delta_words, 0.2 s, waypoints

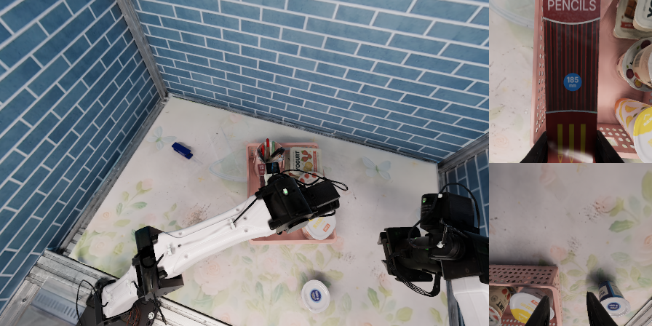R 334 575 66, 3 99 13, 2 13 -99, 36. L 74 591 175, -2 94 33, 100 -1 9, 44. Camera 752, 0 88 47, 100 0 0

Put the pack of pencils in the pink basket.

R right 0 tipaway 0 open 1 L right 4 down 3 away 3 tipaway 1 tipright 1 close 44
